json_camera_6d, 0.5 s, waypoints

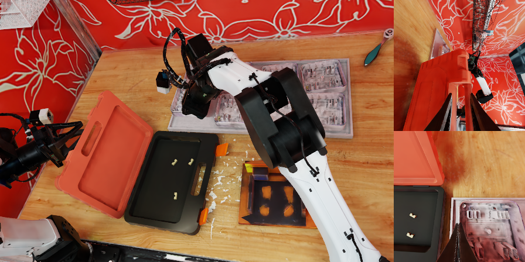R -30 -55 858, -43 41 80, 23 -81 54, 2. L -278 -2 741, 83 -49 25, -7 -54 -84, 32. Camera 705, -26 -56 -79
{"right": {"position": [-0.030, -0.055, 0.858], "rotation": [-0.873, -0.417, -0.254, 0.228, -0.809, 0.542], "gripper": 0.002}, "left": {"position": [-0.278, -0.002, 0.741], "rotation": [-0.547, -0.683, 0.485, -0.070, -0.540, -0.839], "gripper": 0.032}}

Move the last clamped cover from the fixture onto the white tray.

{"right": {"position": [-0.031, -0.058, 0.860], "rotation": [-0.872, -0.416, -0.258, 0.233, -0.817, 0.527], "gripper": 0.000}, "left": {"position": [-0.278, -0.002, 0.741], "rotation": [-0.548, -0.681, 0.486, -0.071, -0.541, -0.838], "gripper": 0.032}}
